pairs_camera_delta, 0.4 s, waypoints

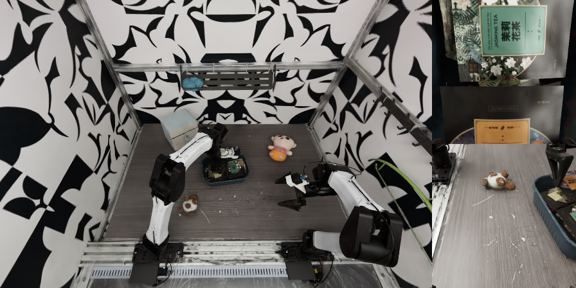R 256 196 738, -91 20 35, 7 -78 63, 87. L 13 104 910, 20 59 78, 16 77 -62, 77. Camera 883, 0 -63 -78

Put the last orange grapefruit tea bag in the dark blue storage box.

R: position x=+0 y=+0 z=+0 rotation rx=-0.1 ry=+0.0 rz=+0.0 grip=+1 | L: position x=-3 y=+10 z=+17 rotation rx=-0.8 ry=-0.3 rz=+0.3 grip=+10
